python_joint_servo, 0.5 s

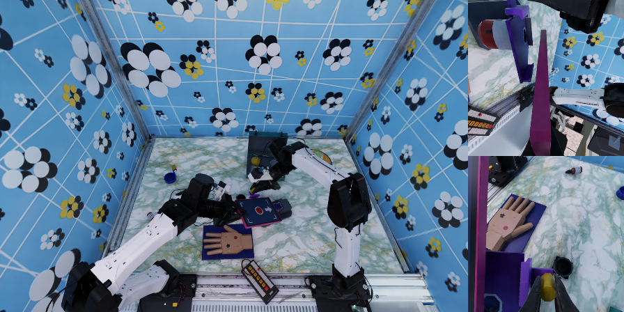R joints 26 118 100 -68 -51 -90, 313 -11 151, -30 72 -63, 91 42 5, 13. L joints -34 61 45 -22 44 -70, 179 40 219, 6 -89 -45, 19 -43 88, 9. Camera -119 67 883, 64 0 -77, 1 -100 0
right.servo_j([0.454, 2.058, 1.739, -1.187, -0.892, -1.565])
right.gripper.move(0.013)
left.servo_j([-0.595, 1.062, 0.791, -0.388, 0.771, -1.218])
left.gripper.move(0.009)

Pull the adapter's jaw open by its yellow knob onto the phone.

right.servo_j([0.450, 2.168, 1.914, -1.255, -0.882, -1.574])
right.gripper.move(0.000)
left.servo_j([-0.426, 1.229, 0.917, -0.515, 0.924, -0.916])
left.gripper.move(0.000)
